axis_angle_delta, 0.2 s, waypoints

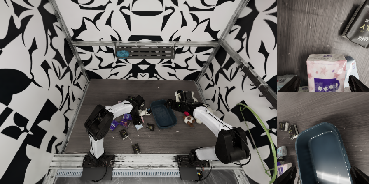R 348 -193 142, 52 34 -78, -2 -91 -41, 87. L 281 53 50, 4 -23 -97, -97 -23 1, 76. Camera -124 64 897, 62 -1 -78, 0 -100 1

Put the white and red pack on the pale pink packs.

left position: -0.2 -0.1 -0.7; rotation: -0.62 0.14 0.77 0.7; gripper: 7.1
